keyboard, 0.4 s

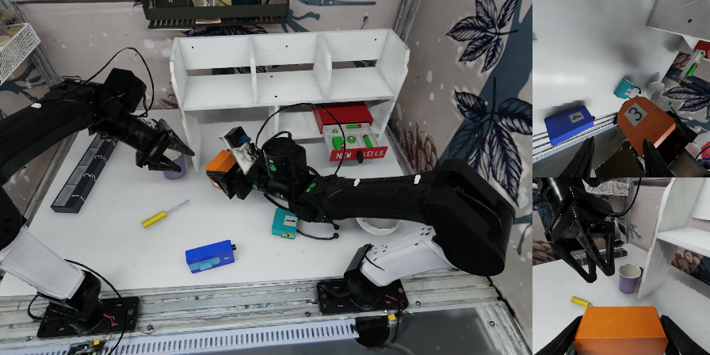R -104 498 468, -83 18 53, 53 -7 84, 70. L -195 500 482, 68 73 5, 64 -63 43, 43. Camera 712, 0 76 65, 100 1 0

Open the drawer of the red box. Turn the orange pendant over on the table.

R> a2 f26 w10 k12 e8 l7 x41 L> a23 f20 w5 i14 e8 j3 x1
